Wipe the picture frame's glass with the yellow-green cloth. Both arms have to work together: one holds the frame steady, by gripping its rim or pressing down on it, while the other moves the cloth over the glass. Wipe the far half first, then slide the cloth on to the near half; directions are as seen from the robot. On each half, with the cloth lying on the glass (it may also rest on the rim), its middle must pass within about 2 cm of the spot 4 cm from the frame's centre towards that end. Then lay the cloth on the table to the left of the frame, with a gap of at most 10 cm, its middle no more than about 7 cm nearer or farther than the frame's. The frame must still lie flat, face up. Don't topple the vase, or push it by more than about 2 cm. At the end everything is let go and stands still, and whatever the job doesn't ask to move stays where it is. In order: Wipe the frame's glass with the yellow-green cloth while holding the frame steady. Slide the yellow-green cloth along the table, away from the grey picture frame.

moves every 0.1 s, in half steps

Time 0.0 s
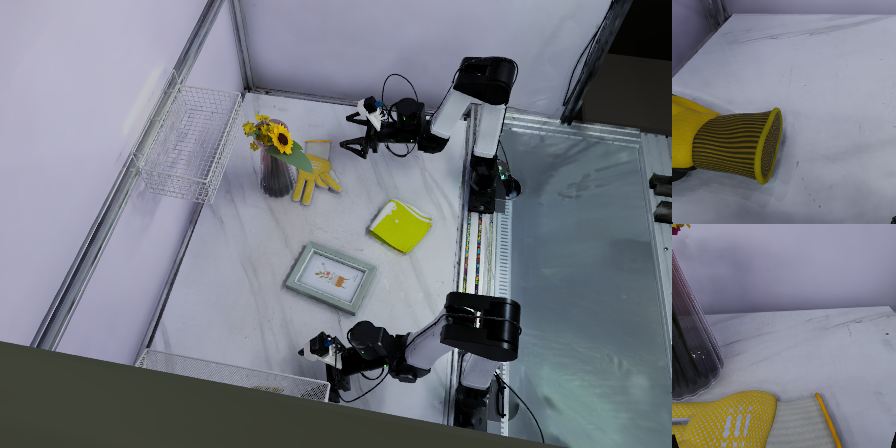C556 R506786518403516517518505598094 L482799352408536487490511599095

R518500478506490491500 L511496516509502494490
R536500454512478479500 L525492534518506486490
R553496435519468472500 L533484547525508483485
R557500426522462467500 L536480552531508480490
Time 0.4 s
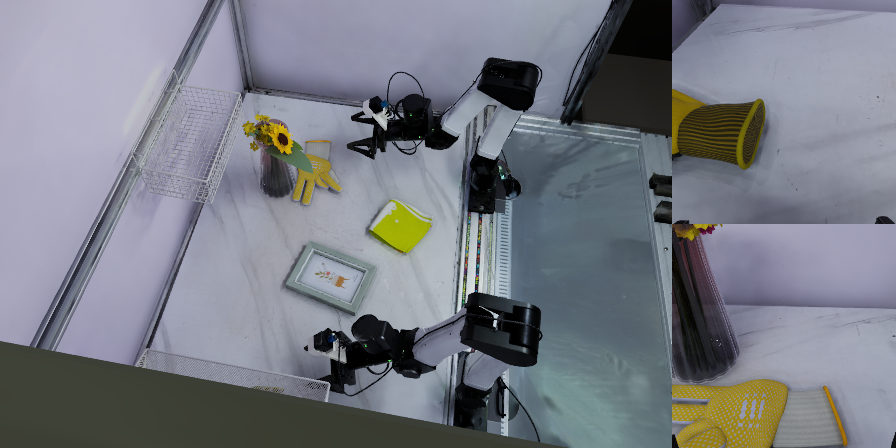C556 R511782514402519511510497599094 L486796356409540492493505600078

R560524421523460459500 L538490552532506476485
R563548417521460449500 L541498553531506472490
R568554418520460447500 L545500553531506472485
R568546420520460447500 L544498551531506472490
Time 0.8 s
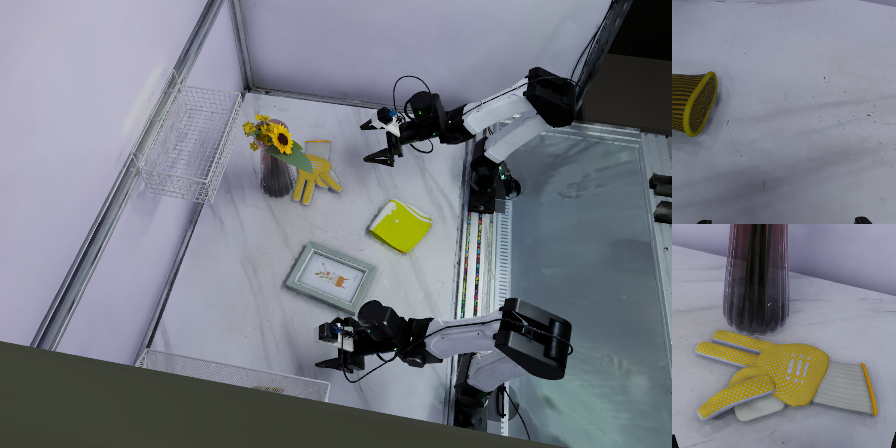C556 R520783502407535496490486599094 L492794365414550504498490599059

R567530422521460451500 L542494551533506471485
R567522424522460453500 L541488553534506473490
R569520426522460455500 L543486553534506473485
R574522427524462455500 L543486555534506473490
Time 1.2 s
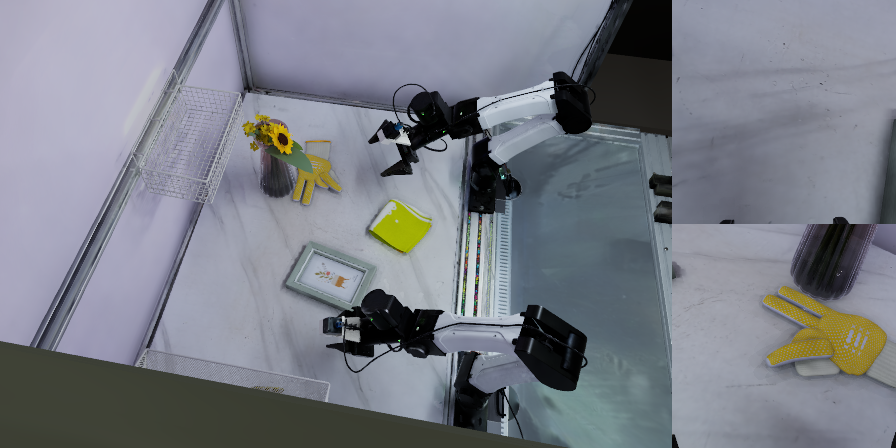C556 R527784491416551484470480593094 L497793372420558514500477597043

R574518431524462455500 L543484553532506474485
R575514435526464456500 L543482555532506476490
R574510441527466458500 L543478555534506475485
R575508443527468460500 L543476555534506475490
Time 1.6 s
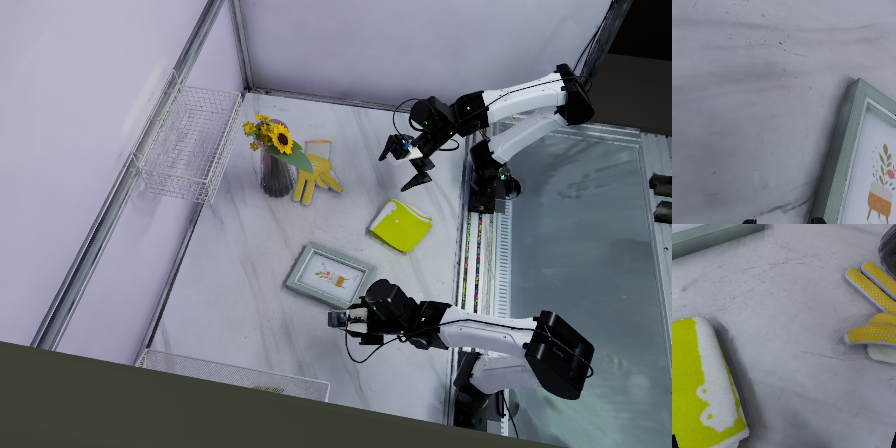C556 R538784477434570473444479580094 L505792381430566528500461592022

R555508469521480472500 L528478538525502483495
R550508476519484474500 L525478536524502485490
R545506479518486476500 L525478534522502486490
R543498469516482477500 L523474536522504488495
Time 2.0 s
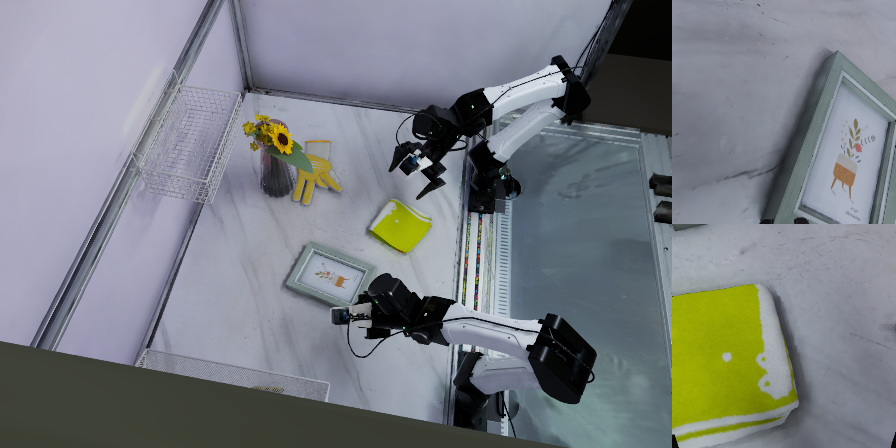C556 R546786470447580472432479570094 L509791386437569536497452588009

R529492480511488484500 L513472528517502493500
R524494487510492486500 L511474524515502495490
R524496489510494486500 L510476522515502495490
R523492483508492488500 L510474522514502497500
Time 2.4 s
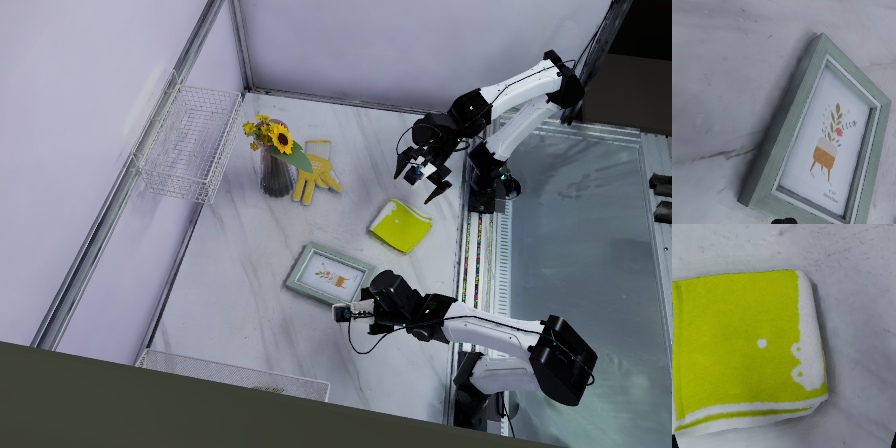C556 R550787467456586474426481564094 L512791389441569541495447585000

R520488486506494491500 L508472521514502497500
R516490489504496491500 L506472519512502500500
R516490489505496493500 L503472518512502500500
R514490489505496493500 L505472517512502500500
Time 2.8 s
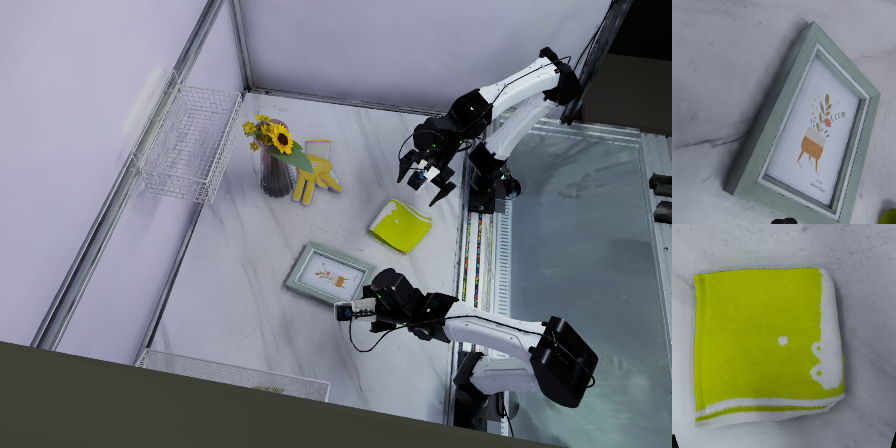C556 R552786465460588474422483560094 L513790391443569544495444582000

R514490489505496493500 L505472517512502500500
R509490494503498493500 L503472516508500500500
R506490497 L498474513507500503500
R504490499 L496476509507500503500
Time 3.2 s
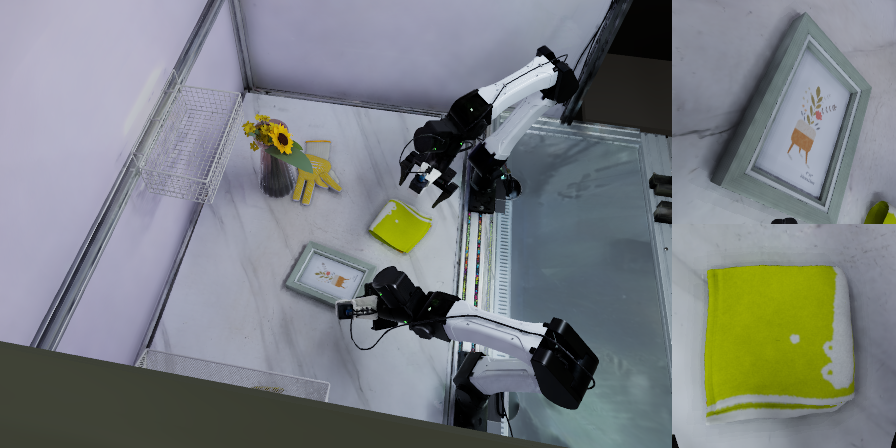C556 R553787464463590475421484559094 L514789392444569546494442581000

R502490500 L495478505
R502488498 L495478505
R502488498 L495478505
R502490498 L495480505
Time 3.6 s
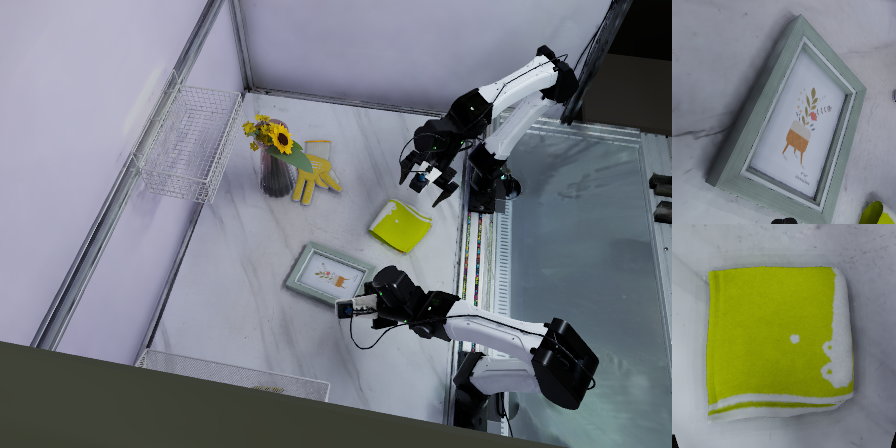C556 R553785463463590475421484559094 L514788393444568547495440580000

R502496500 L496486503
L500494502
hold
hold
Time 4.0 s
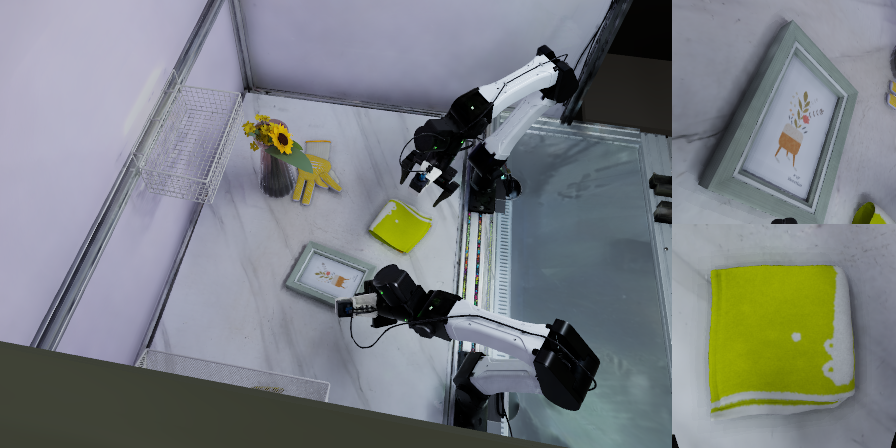C556 R554785464464590475421485559094 L514787393443567547495439579000

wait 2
R495526487511502494500 L493520505498500500506
R491554475520502486500 L486540513
R488560472524504485500 L483548516
R483568473526508485500 L485562517
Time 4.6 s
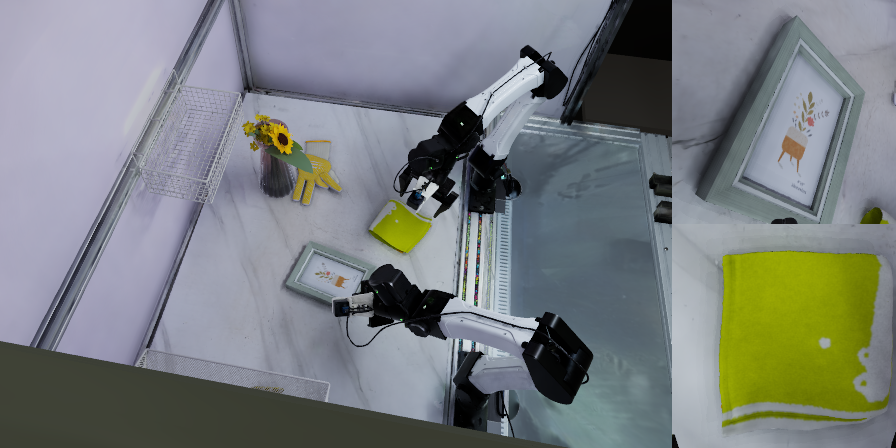C556 R554794459474595485418487556094 L512791395444568547495440580000

R478564472526510489500 L485564517
R476548470521510494500 L485556517
R476558472523510492500 L486552513
R479564475524510489500 L489548508503498506500
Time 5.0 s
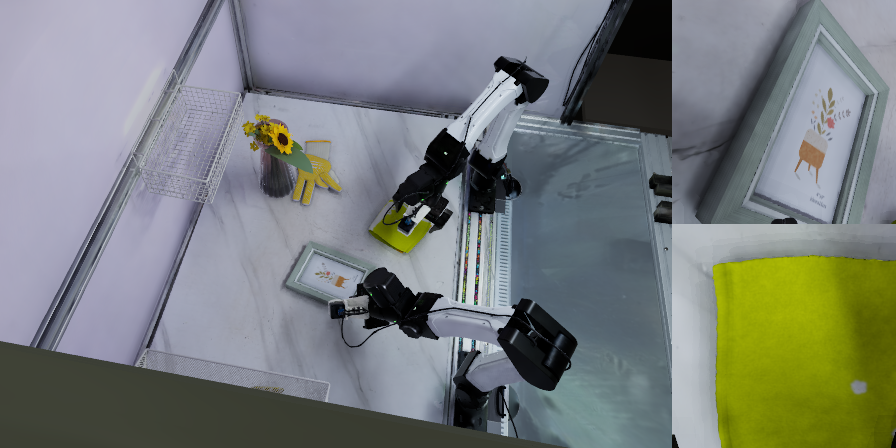C556 R552804454482598499418486556094 L511799397445569548495440580000

R484560481519508492500 L494546501503498506500
R490554490513508495500 L500542498
R494536499506506501500 L500528498
R496530503 L500520498
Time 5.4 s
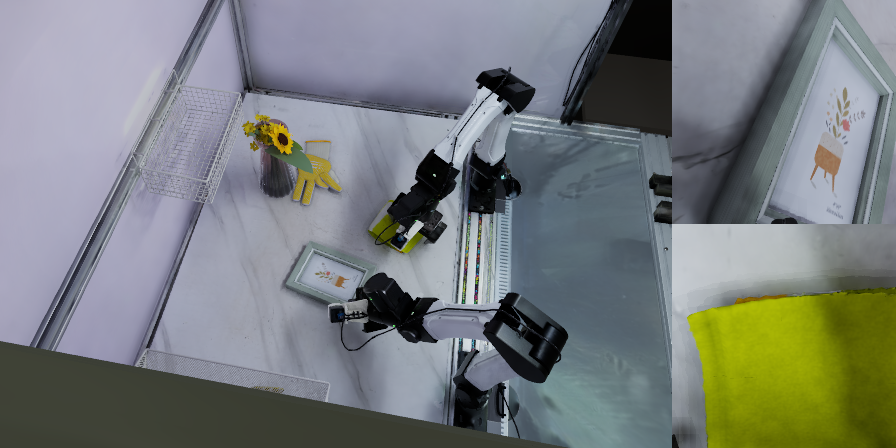C556 R550811452485599506419484557094 L510803398444568548495439579000

R501528504 L501520496
R505528507 L505524493
R505526513503500495495 L508528490
R503524518503500493495 L508528490
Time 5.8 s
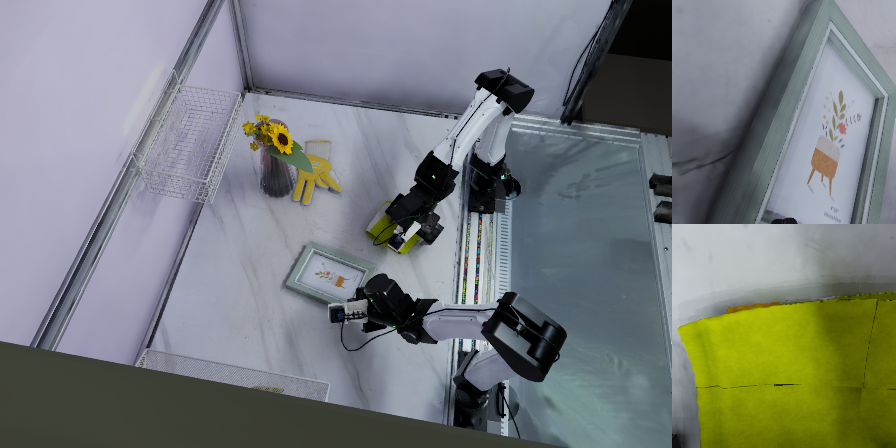C556 R548811451481598506421481558091 L510804398443566549496438578000

R502522522490496502492 L508530490
R501520524476492511492 L508530490
R503514524465488517492 L510532488
R502510520461486520492 L510532488
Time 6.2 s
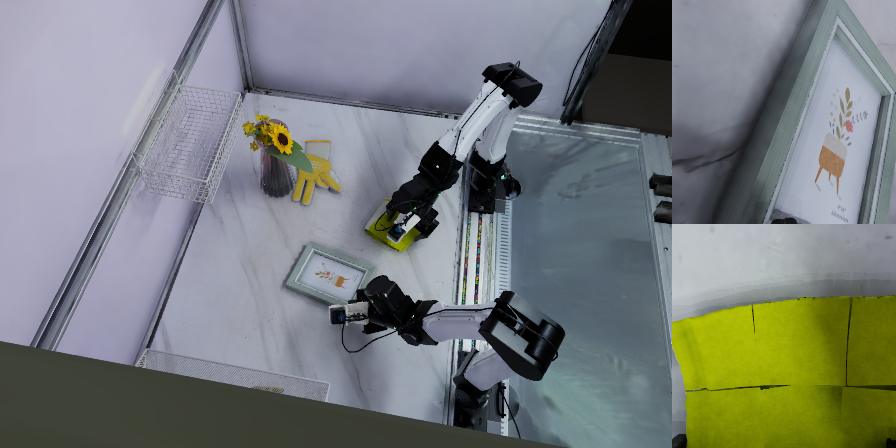C556 R546811454472596493422481559080 L510805398443566549496438579000

R503508514459484522492 L512534488
R504506509460484524492 L512534490
R503504506458484524492 L514534487
R503504504458482526492 L512532488
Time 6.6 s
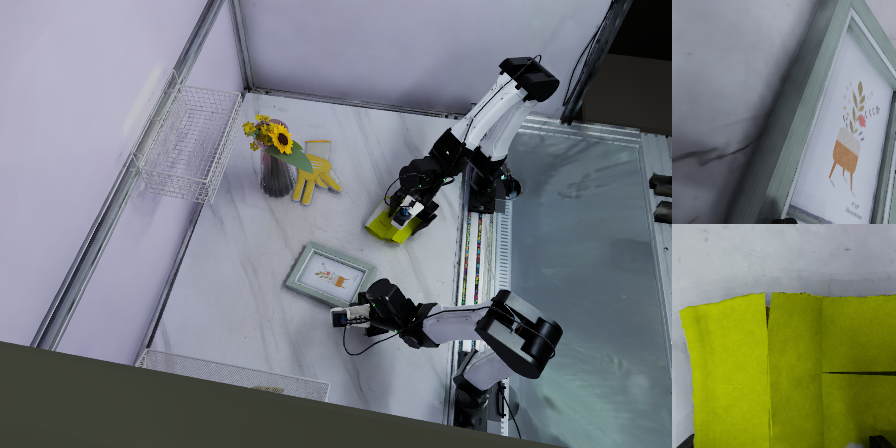C556 R545811456459587472422483560068 L511808397443566549496438579000

R504504499469484518492 L510526488
R507506495483486509492 L510526490
R511508492492490501492 L510526490495500497500
R513510493496492501492 L510526490495500497500
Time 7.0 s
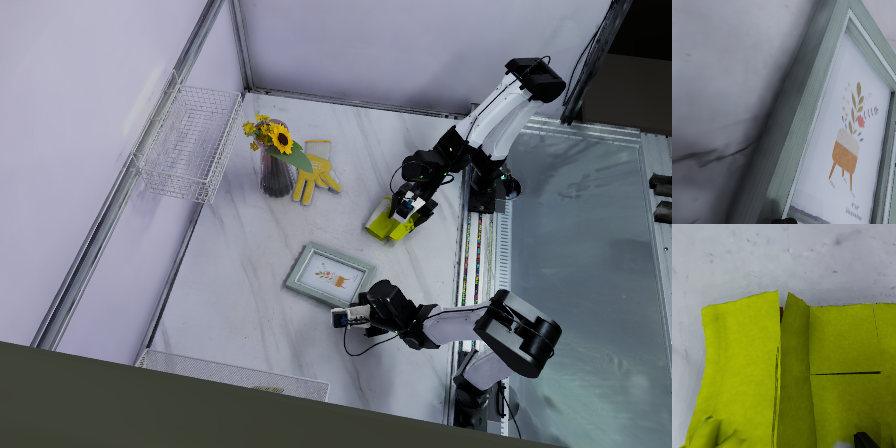C556 R544810456455581463421483559058 L511808397442565550497438578000

R514512497498494498492 L512524490495500497500
R514514499498494498492 L512524490495500497500
R513512502500496498492 L512524490493500495500
R513512502499496496492 L512524490493500493500
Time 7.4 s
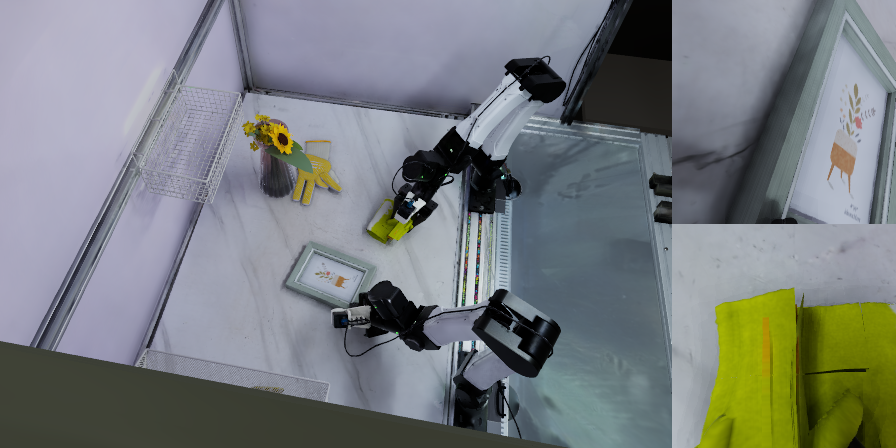C556 R544810456454580461421482558046 L511808397441564550498437577000

R513510504501498494492 L512524490493500493500
R513510504501498494492 L512524488493500493500
R513510504503500493492 L512522488493500493500
R511510506503500493492 L512522490492500491500
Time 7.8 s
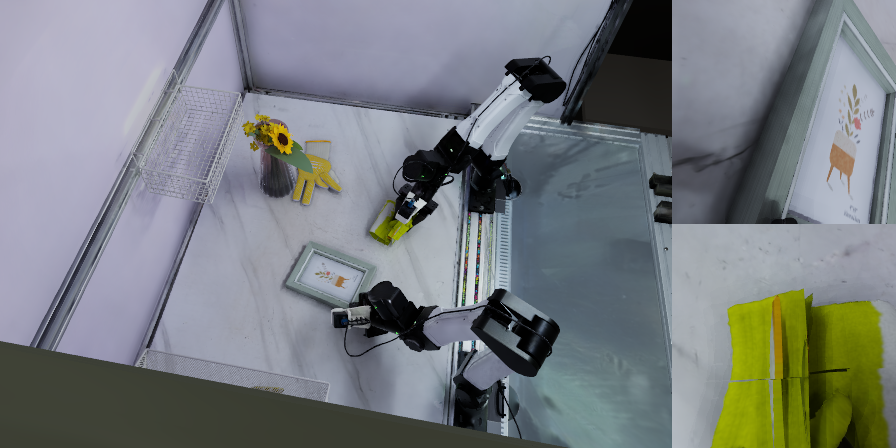C556 R544810455454579460420483557038 L511808397441563551498436577000

R509510506503502493492 L514522489492500491500
R509510506503502495495 L512522490492500491500
R507508505503502495495 L510520490493500493500
R507496505503502495506 L510520490493500493500
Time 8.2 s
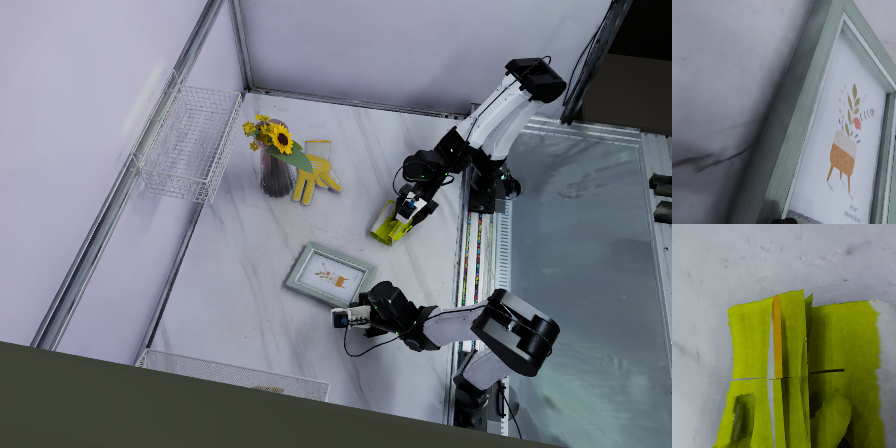C556 R544810455455579460420483557037 L511808397441563551499437577000

R505484505 L510520490493500493500
R501456504 L510518490495498493500
R494430501502502502500 L510518490495498493500
R472406491507504513500 L510520490495498493500
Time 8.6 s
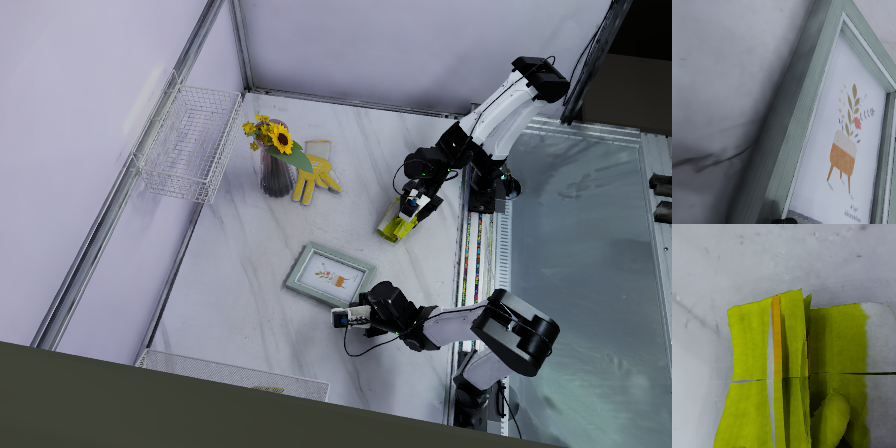C556 R548809457460584462418487556037 L511808397441563551499437577000

R450388481507506527500 L510518490494498491500
R445404480505506528500 L510520490494498491500
R435412480509510535500 L510518490495498493500
R429420481511512537500 L510520490495498493500
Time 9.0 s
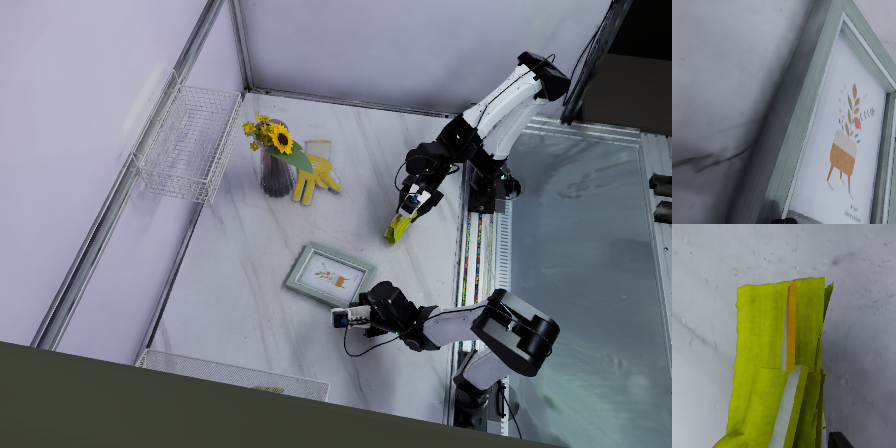C556 R546799455457584468419479555038 L511808397441563551499437577000

R422416474510512541500 L510518490495498493500
R425422480503512538500 L510518490495498493500
R430426483503512538500 L510518490494498491500
R433426480501512536506 L510518490495498493500
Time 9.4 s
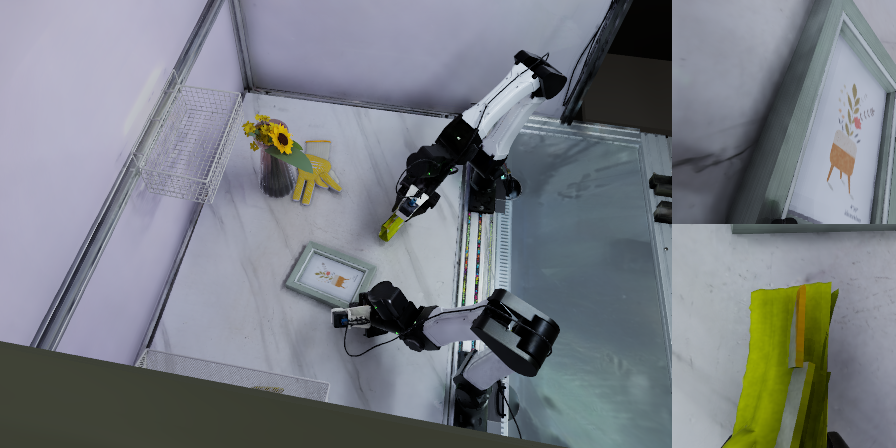C556 R542796454450583476421469553034 L511808397441563551499437577000

R432422474499510537500 L510518490495498493500
R434422474497510535500 L510520490494498491500
R436426476496510533500 L510518490495498493500
R438428475494508534500 L510518490495498493500
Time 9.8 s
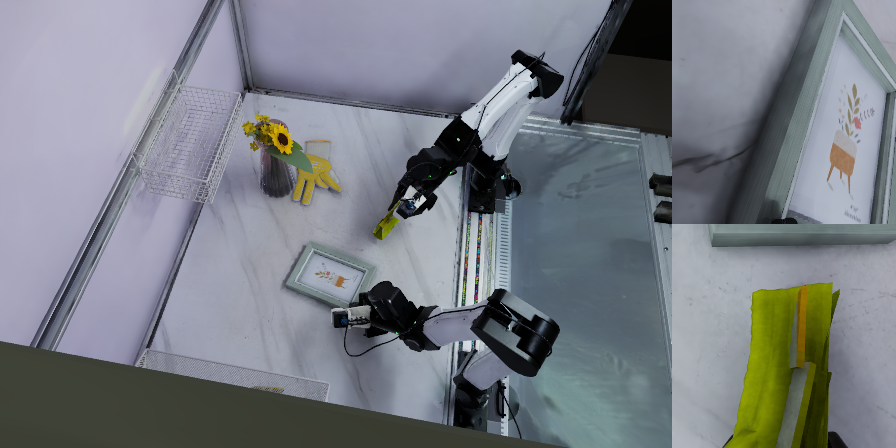C556 R539793453446582480424462553033 L511808397441563551499437577000

R440428475494508534500 L510520490494498491500
R440426475494508534500 L510518488495498493500
R442426472492506532500 L510520490495498493500
R446428474490506531500 L510518490495498493500
